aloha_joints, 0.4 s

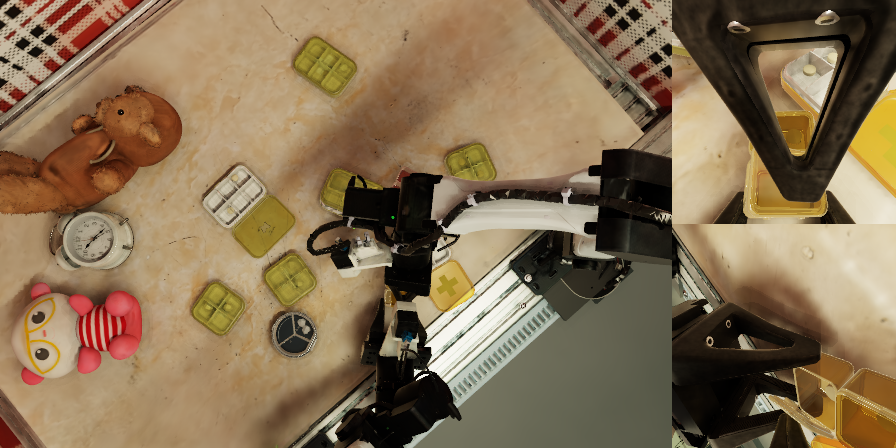R joints 43 100 55 -50 -45 1, 114 -33 48, -53 48 -70, 41 -58 -70, 0. L joints -89 96 18 38 -38 -24, 106 -14 15, 60 -61 -52, -72 -70 -2, 39. Camera 218 17 862, 7 -5 -100, -65 -76 0
[-1.545, 1.677, 0.320, 0.672, -0.656, -0.414, 0.41, 0.747, 1.754, 0.962, -0.870, -0.781, 0.026, 0.00]

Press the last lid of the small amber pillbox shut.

[-1.545, 1.677, 0.320, 0.672, -0.654, -0.414, 0.37, 0.758, 1.819, 0.937, -0.737, -0.759, 0.027, 0.00]
